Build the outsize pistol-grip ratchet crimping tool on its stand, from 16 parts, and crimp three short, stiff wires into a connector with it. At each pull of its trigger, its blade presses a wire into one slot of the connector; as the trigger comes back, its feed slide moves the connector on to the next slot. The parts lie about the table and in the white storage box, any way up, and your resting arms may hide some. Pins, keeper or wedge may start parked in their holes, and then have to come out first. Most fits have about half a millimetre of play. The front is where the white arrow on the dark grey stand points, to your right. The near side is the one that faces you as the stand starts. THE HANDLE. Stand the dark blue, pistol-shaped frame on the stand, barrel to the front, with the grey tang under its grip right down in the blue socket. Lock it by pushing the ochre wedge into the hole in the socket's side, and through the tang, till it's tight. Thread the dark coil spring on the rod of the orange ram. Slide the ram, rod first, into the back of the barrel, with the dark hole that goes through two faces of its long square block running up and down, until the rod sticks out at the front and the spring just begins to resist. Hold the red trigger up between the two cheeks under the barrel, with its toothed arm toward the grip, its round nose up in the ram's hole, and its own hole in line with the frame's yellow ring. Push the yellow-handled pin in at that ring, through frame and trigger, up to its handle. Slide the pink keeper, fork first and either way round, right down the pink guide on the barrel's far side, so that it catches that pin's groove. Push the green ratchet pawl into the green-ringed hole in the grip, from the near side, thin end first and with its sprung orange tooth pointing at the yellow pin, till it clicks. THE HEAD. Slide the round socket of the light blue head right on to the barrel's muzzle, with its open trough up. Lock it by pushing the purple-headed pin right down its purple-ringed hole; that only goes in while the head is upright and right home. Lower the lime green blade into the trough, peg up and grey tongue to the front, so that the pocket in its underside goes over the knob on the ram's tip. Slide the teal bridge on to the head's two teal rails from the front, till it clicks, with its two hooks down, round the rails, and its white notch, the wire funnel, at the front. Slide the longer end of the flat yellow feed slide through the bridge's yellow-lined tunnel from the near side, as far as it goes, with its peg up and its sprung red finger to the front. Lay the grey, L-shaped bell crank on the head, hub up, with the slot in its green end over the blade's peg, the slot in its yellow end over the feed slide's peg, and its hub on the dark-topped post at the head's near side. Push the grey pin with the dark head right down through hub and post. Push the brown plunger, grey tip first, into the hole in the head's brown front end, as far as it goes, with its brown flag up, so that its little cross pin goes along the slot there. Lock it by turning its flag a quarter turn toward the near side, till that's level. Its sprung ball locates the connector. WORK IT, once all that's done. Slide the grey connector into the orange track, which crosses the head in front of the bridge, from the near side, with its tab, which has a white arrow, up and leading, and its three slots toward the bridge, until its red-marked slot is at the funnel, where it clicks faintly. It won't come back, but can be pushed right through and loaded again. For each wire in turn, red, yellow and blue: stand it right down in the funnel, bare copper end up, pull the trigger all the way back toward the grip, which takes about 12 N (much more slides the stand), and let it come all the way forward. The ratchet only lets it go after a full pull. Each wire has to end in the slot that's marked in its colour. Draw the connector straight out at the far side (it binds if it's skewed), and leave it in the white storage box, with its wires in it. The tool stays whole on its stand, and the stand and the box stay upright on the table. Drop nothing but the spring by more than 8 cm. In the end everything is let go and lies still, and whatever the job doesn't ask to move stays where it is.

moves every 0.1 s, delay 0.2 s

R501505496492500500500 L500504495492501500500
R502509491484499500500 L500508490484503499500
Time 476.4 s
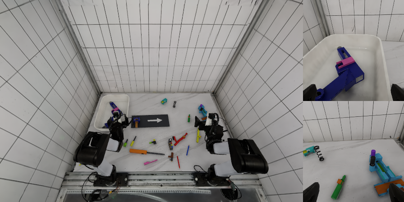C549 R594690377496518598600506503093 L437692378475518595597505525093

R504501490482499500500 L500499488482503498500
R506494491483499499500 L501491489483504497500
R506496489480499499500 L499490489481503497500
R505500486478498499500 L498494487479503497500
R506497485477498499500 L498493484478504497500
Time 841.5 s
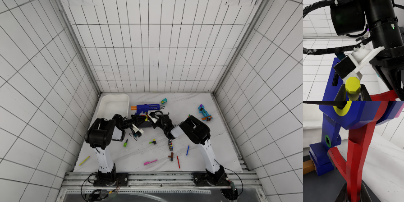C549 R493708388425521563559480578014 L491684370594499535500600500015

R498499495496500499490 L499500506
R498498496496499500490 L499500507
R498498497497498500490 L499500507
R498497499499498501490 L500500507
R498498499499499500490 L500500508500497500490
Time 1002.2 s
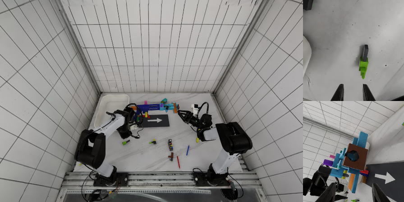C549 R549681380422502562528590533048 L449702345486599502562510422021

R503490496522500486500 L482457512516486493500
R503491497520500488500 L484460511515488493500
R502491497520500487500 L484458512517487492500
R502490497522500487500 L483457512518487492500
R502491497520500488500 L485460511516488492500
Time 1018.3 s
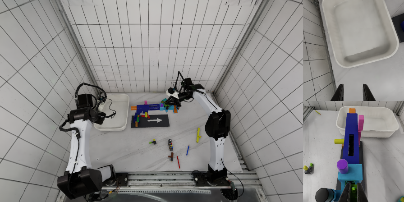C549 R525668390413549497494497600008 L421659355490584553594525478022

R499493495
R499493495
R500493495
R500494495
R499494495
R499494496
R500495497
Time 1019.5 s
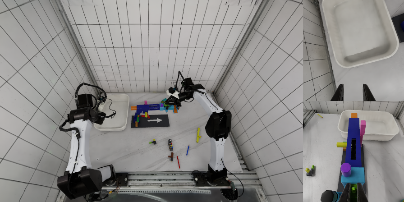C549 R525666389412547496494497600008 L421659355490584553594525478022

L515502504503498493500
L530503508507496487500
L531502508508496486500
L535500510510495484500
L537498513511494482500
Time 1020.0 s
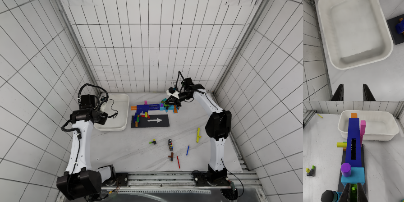C549 R525666389412547496494497600008 L428661356495584554596519479022

L539500513511494482500
L542500514511495480500
L542498515512494480500
L541497515512494480500
L543496516513494480500
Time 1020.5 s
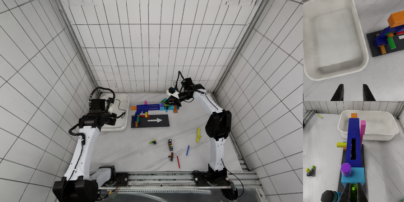C549 R525666389412547496494497600008 L443664358508578562599502484022

L543495516513494479500
L541494516513494480500
L540492517513493480500
L540491518514493479500
L538490517514493480500
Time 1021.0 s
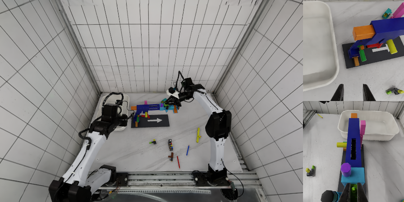C549 R525666389412547496494497600008 L461667360524568569597482484022

L538490517514492480500
L539488517515492479500
L539488517515492479500
L539490517514492478500
L540491517513492478500
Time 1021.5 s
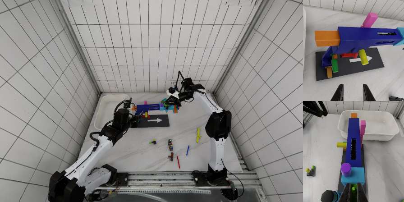C549 R525666389412547496494497600008 L479670362535554576592464483022

L540491517513493478500
L541490516513493478500
L541489515513493477500
L541488514513493476500
L539488514513493476500
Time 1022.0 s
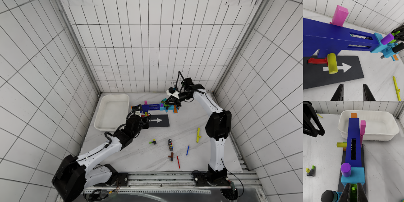C549 R525666389412547496494497600008 L499674364544537582582446481022

L539488513513493475500
L538487512513493475500
L524485509510493480500
L518486508508494484500
L515487507507495486500
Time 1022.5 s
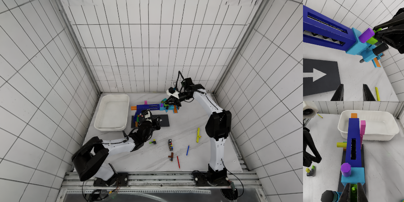C549 R525666389412547496494497600008 L514678366547523585571433478022

L518494507506497489500
L519497506504498491500
L516492506504498491500
L513489506505498492500
L512491505504498493500
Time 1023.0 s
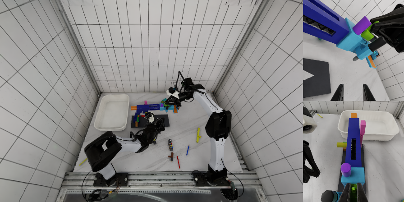C549 R525666389412547496494497600008 L520680367547516587566429477022

L511494505503498494500
L511495505503498494500
L509495505503498494500
L508495504503498495500
L507494504502498495500
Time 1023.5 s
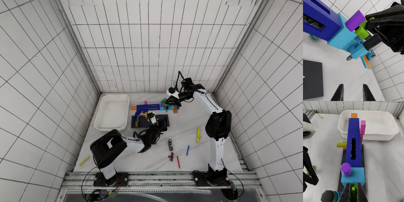C549 R525666389412547496494497600008 L523680367548513587564427476022

L506492504502498496500
L504493504502498496500
L503494504502498497500
L503496504502499497500
L503496504501499497500
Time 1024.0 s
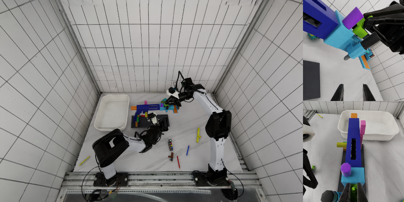C549 R525666389412547496494497600008 L524680367548511587563426475022

L502496503
L501496502
L500497501
hold
hold
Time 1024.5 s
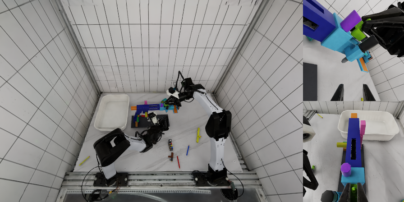C549 R525666389412547496494497600008 L525678368547509588561425475022

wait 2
R498502499498499501492
R496504498496499501492
R495505498495498502492
R495505499495498502492
R494504500496498502492
R494502500497498503492
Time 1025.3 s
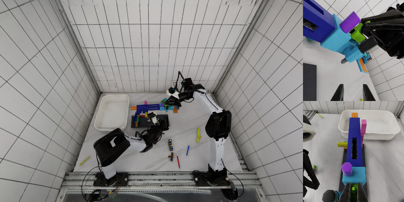C549 R525667388412548495494500600008 L525678368547509588561425475022

R494500500498498503492
R494499500499498503492
R495499500499498503492
R495500500499499502492
R496500500
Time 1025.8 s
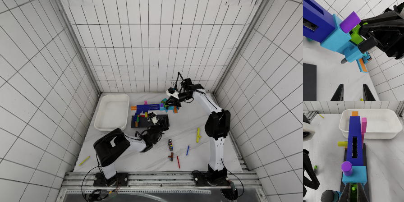C549 R524667388412547494493501600008 L525678368547509588561425475022

R498499500
hold
hold
hold
hold
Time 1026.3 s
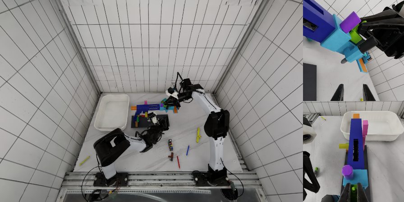C549 R523667388412546492493503600008 L525678368547509588561425475022

R502501502
R503502503
R503502503
R503502502
R503501501
R503501501
R503501501
R502501501
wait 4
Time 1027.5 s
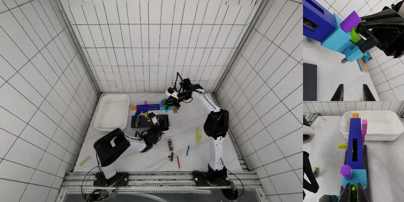C549 R523668388412546492492503600008 L525679368547509588561425475022

hold
R501501501
R501503501501501500492
R501503501
R501503500
R502501499
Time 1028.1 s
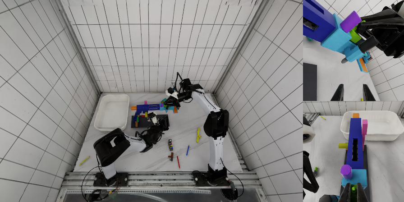C549 R523668388412546492492502600008 L525679368547509588561425475022

R502501499
R502499500
R502496500
R500494500
R498495499
